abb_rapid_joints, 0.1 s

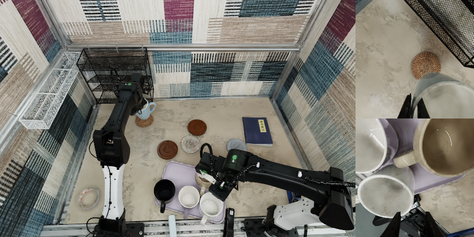R joints 62 80 66 -74 0 12, 112 -98 134, 0 2 -100, 76 -65 -2, 33. L joints -9 131 134 -71 -17 -51, 524 272 170, 39 24 -89, 69 -71 11, 8. Camera -120 60 883, 63 -1 -78, -3 -100 -1
T_ROB_R: MoveAbsJ [62.1,80.1,65.6,-73.9,-0.2,12.4], vmax, fine, tool0;
T_ROB_R: g_MoveTo 33.1;
T_ROB_L: MoveAbsJ [-9.0,130.6,133.7,-70.8,-17.1,-51.3], vmax, fine, tool0;
T_ROB_L: g_MoveTo 7.8;

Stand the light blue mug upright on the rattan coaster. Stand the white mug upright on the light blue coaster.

T_ROB_R: MoveAbsJ [62.1,80.2,65.6,-73.9,-0.2,12.4], vmax, fine, tool0;
T_ROB_R: g_MoveTo 34.2;
T_ROB_L: MoveAbsJ [-9.0,132.6,134.1,-72.0,-20.6,-51.8], vmax, fine, tool0;
T_ROB_L: g_MoveTo 0.0;
